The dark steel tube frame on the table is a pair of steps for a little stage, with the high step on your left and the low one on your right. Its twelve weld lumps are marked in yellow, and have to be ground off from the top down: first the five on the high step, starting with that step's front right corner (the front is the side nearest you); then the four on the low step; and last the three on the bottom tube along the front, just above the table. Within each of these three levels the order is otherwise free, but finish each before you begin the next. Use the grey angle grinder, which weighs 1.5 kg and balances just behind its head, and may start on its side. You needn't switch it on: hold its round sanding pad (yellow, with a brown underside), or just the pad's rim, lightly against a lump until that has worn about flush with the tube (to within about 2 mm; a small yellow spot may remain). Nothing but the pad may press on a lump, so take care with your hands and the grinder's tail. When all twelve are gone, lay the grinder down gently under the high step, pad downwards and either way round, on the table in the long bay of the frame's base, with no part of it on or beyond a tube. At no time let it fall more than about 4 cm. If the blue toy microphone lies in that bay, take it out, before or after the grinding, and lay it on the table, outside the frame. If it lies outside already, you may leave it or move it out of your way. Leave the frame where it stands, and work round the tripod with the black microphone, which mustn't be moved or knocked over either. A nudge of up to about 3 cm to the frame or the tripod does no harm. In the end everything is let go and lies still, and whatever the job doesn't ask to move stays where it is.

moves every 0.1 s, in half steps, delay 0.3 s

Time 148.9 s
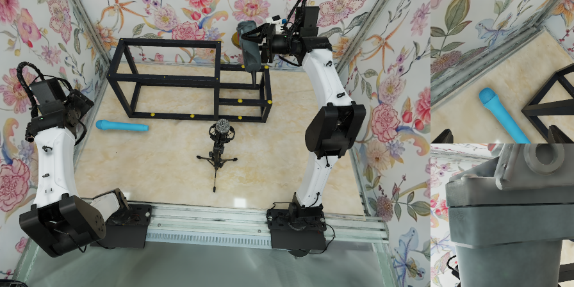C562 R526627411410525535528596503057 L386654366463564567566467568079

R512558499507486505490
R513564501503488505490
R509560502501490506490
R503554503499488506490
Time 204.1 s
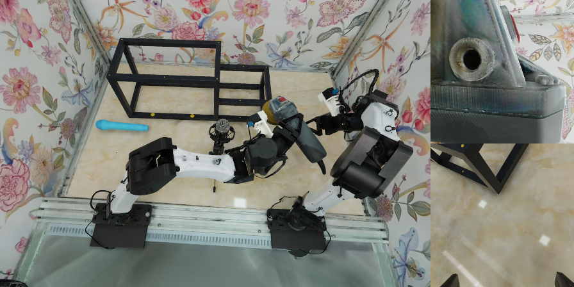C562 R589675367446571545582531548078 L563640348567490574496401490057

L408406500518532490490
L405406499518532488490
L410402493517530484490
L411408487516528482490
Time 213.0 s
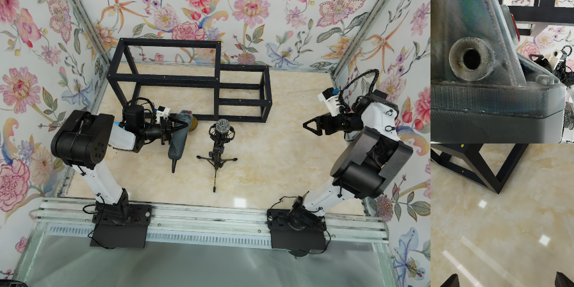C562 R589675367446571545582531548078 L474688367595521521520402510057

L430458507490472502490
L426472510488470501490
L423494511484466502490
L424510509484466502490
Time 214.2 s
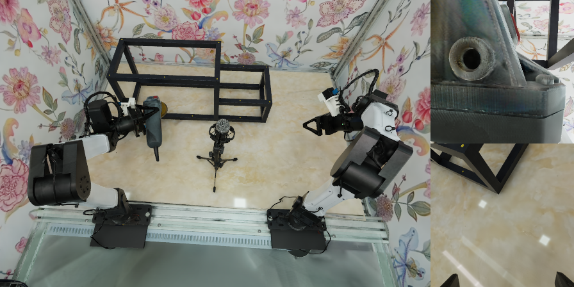C562 R589675367446571545582531548078 L449673373584520551516402512057

L482536494482486500490
L480538494482486500490
L480540494479486499490
L484538493482486500490
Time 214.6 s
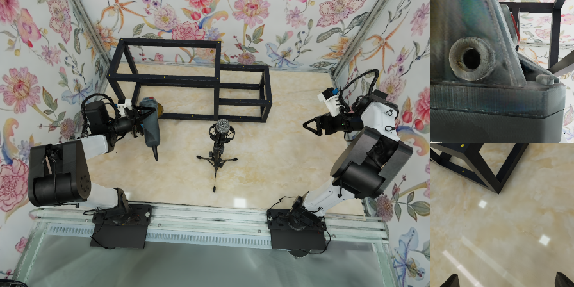C562 R589675367446571545582531548078 L446674374581521554516402515057

L490538492482488500490
L494538491481490498490
L496536491481492498490
L496534491483492498490
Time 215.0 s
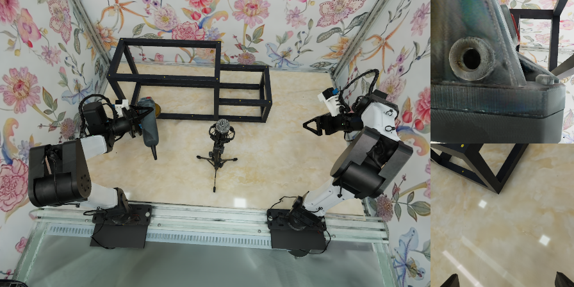C562 R589675367446571545582531548078 L444675374580522557515402516057

L496534491484492500490
L496530493484492500490
L497520495487494499490
L498510498494498499490
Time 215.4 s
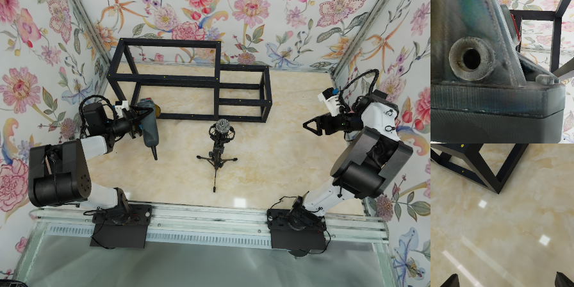C562 R589675367446571545582531548078 L444676374579523557515403518057

hold
hold
hold
L501504504504500499490
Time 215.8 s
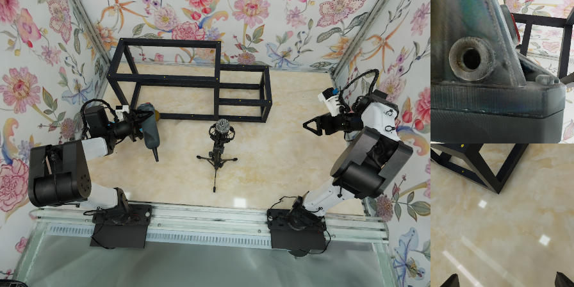C562 R589675367446571545582531548078 L443679373577526558514404525057

L500508510506498501490
L502518510506498499490
L502522510504498499490
L502542508489496496490
L501560504476492495490
L503566493470492494490
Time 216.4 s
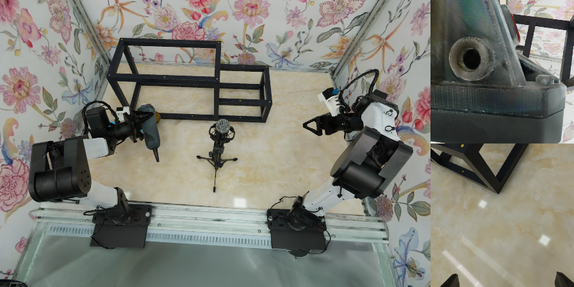C562 R589675367446571545582531548078 L443682373577527558513404526057

L503580479459492491490
L506576470457492491490
L507572466457492491490
L505570460455492492490
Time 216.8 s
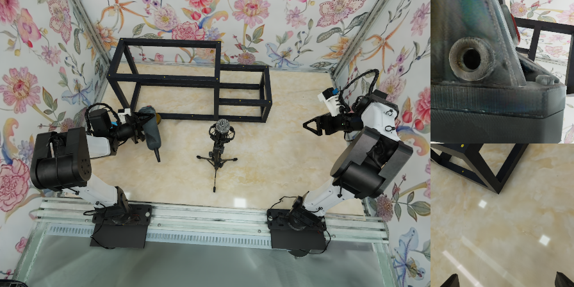C562 R589675367446571545582531548078 L443686375576527559513404527057

L506570456453492490490
L506570454453492490490
L505570450451492491490
L507570447448492489490
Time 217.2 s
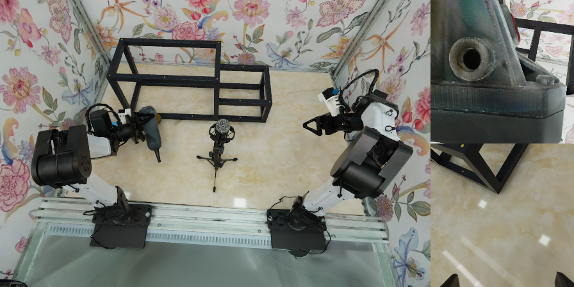C562 R589675367446571545582531548078 L443687375576526559513404526057

L508570443448492487490
L509570441446492488490
L509570441446492488490
L507568441446492486490
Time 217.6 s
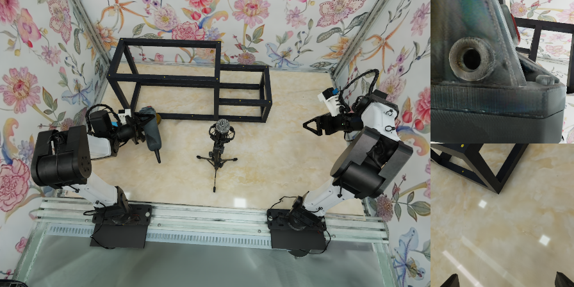C562 R589675367446571545582531548078 L443687374576526559514404525057

L508568443446492488490
L507540457463496490490
L508512470478500493490
L506480480488502494490
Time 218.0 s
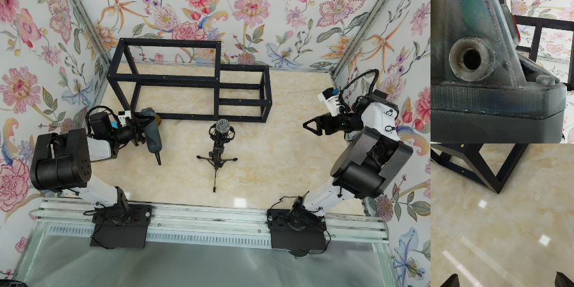C562 R589675367446571545582531548078 L443687373576526559514404525057

L506448488500504498490
L500430510505492503490
L494414536512480510490
L492402563524468515490
